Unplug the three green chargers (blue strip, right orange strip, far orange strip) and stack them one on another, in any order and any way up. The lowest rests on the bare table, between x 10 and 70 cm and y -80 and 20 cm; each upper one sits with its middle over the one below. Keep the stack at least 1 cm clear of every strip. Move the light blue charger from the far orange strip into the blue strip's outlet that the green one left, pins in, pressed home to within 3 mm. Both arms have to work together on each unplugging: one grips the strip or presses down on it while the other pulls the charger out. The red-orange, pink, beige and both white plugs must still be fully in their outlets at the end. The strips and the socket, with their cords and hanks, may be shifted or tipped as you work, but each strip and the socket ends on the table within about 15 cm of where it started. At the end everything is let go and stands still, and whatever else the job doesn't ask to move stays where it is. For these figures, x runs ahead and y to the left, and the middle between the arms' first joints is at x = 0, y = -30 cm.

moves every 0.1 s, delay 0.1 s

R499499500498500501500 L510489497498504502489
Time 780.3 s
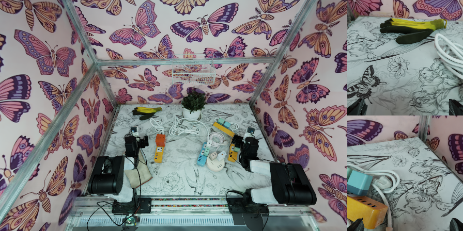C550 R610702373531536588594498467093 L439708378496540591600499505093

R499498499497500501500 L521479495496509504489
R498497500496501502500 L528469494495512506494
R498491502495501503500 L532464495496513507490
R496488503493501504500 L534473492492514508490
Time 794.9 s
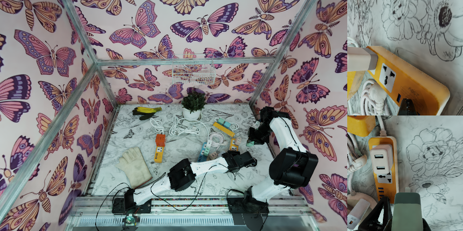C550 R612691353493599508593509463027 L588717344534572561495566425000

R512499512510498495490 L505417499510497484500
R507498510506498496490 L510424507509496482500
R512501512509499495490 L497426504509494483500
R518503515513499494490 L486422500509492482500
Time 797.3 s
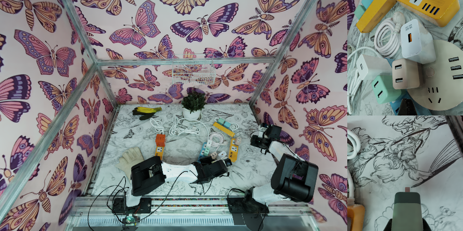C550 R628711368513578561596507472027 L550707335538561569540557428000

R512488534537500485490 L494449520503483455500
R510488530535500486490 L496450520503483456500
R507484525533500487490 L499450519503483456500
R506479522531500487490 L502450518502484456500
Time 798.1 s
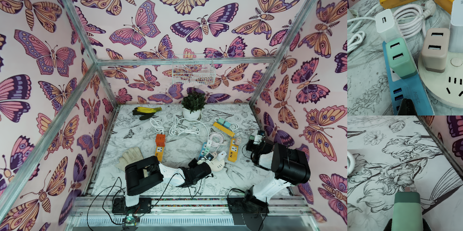C550 R630719374523547586596501474027 L541713338543552574575525439000

R500484508516500494490 L509454515504489469500
R500492507513501496490 L508456514505490474500
R499498505510500497490 L508458514505491477500
R499495504509500497490 L508459514506492480500
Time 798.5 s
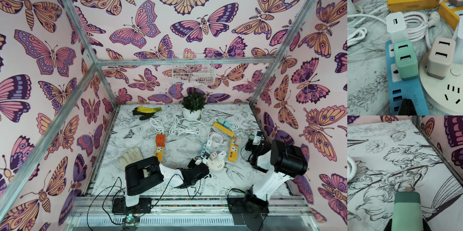C550 R630721376524541588597500474027 L541712338546548575581512443000

R500492503509501497490 L507460513506493483500
R500495502508501498490 L506462513506493484500
R499497501507501498490 L506463513506494485500
R499500500506501499490 L506463513507494486500
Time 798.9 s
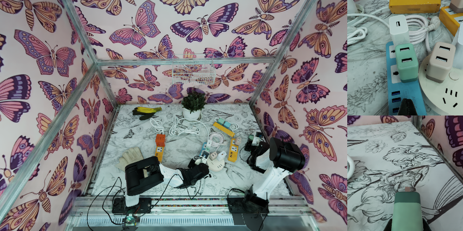C550 R631721377524536590597499474027 L541712338546547575583508444000

R498503499504501499490 L506465511506495487500
R498505498503501500490 L506470508505496489500
R498505498 L506474505504498491500
R498505497 L505479504503499493500
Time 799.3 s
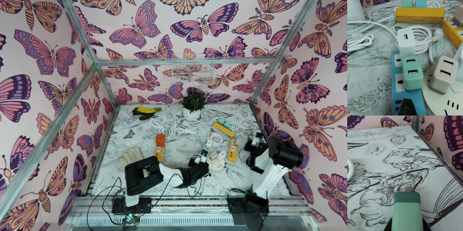C550 R631721378525533591597499474027 L542707341546540579586504448000

R497505497 L504486502501500495500
R497505497 L502494500
R497505497 L501501499
R497505497 L500503499
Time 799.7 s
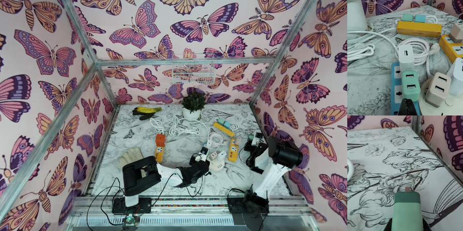C550 R631721378525532591597499474027 L543702342547536580586500449000

R497504496 L500504499
R498504496 L500504499
R499504497 L500504498
R500504498 L501504499
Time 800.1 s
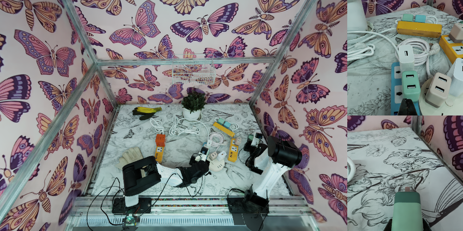C550 R631721377525532591596500473027 L543702342547536580586500449000

R500504498 L500504499
R499504498 L500503499
R499504498 L500503499
R499504499 L500502499
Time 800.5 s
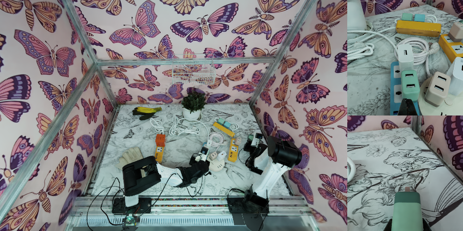C550 R630721377525531592596500473027 L543703341548537580586500449000

R499504499
R499504499
R499504499
R499504499
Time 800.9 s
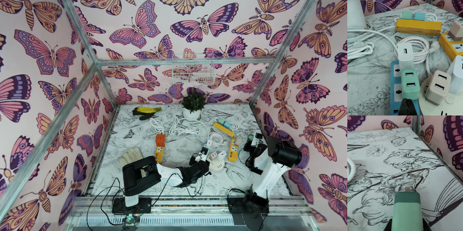C550 R630721377525531592596500473027 L543703341548538580586501448000

R499503499
R499503499
R499503499499499500524 L498505499
R500503499499499500524 L495510498
R498494493499500500521 L494513499
R499475490 L492517499
R497467485 L492518500
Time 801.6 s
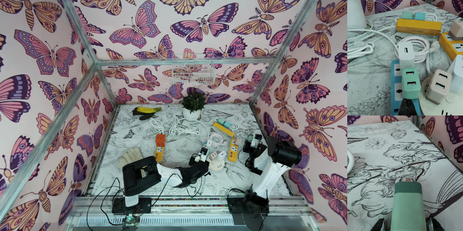C550 R629724374524537590596501473049 L542704341548537580586500448000

R499458486505500498500 L493519502
R502457492505499498500 L494518502
R502461495504497499500 L495516501
R499465492500495501500 L496514500
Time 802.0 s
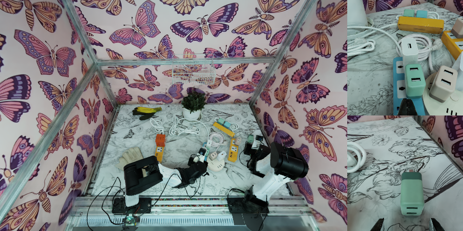C550 R627717369523540589597502474049 L541706342548537580586499449000

R495467488496493503500 L496513500
R488464484491491505500 L496513500
R483462483486489507500 L495513500
R478463484483489509500 L495513499
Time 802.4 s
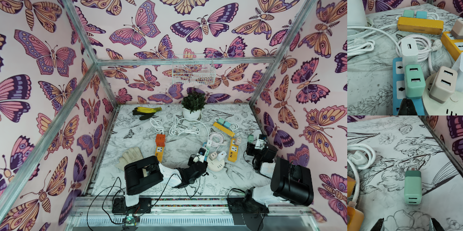C550 R624709363515550585598505479049 L541706342548536580586498449000

R474467482479489510500 L496511499
R469475480476490511500 L498506500
R465475480476491511500
R461473483477492511500
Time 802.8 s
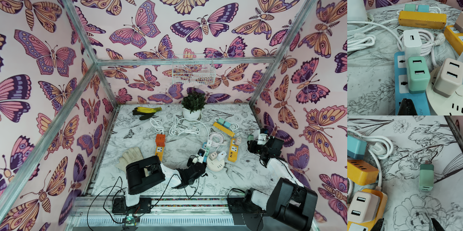C550 R616702359501570571598513486049 L540709342548537580586500449000

R462469485478494510500
R463469488478498508496
R463472490477500507500
R462475491477502506495
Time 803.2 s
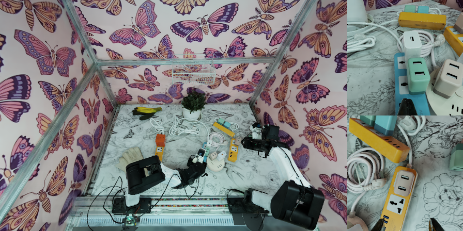C550 R602695356487586549598520491046 L540709342548537580586500449000

R463476493478504506500
R477479496486505504500
R477481498487506503500
R473481499487507502500
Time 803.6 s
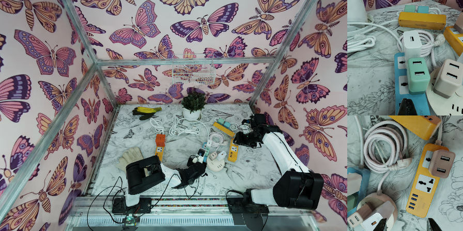C550 R590692352482595526596522486044 L540709342548537580586500449000

R475480505491506502500
R470482506491506502494
R469485504489508501495
R472486506491507501500
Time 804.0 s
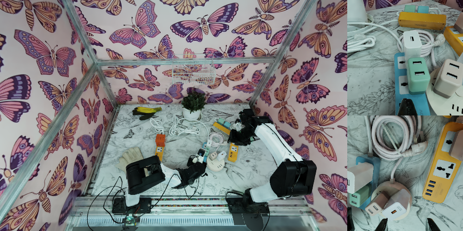C550 R580690352481598509596520480039 L540709342548537580586500449000

R467491506491507501500
R466494504491509500500
R467494506492509500500
R464500505493509499500
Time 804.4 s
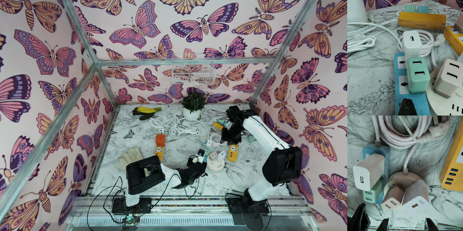C550 R568692352483598493596515475039 L540709342548537580586500449000

R466504504494511498500
R466506503494511498500
R475501506498509500500
R481500507501509500500
